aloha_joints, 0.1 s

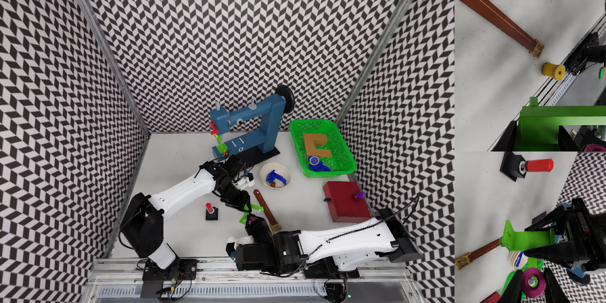R joints 94 83 65 -54 54 -34, 120 -5 203, 79 22 -57, 47 37 80, 26. L joints -44 92 73 -58 32 -13, 178 13 161, -24 -53 -82, -49 -66 57, 36. Camera -120 72 884, 63 1 -78, -1 -100 -2
[-0.763, 1.601, 1.276, -1.013, 0.564, -0.220, 0.39, 1.638, 1.450, 1.126, -0.941, 0.950, -0.599, 0.28]

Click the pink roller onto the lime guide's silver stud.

[-0.763, 1.601, 1.276, -1.013, 0.564, -0.220, 0.00, 1.635, 1.461, 1.127, -0.952, 0.949, -0.594, 0.00]
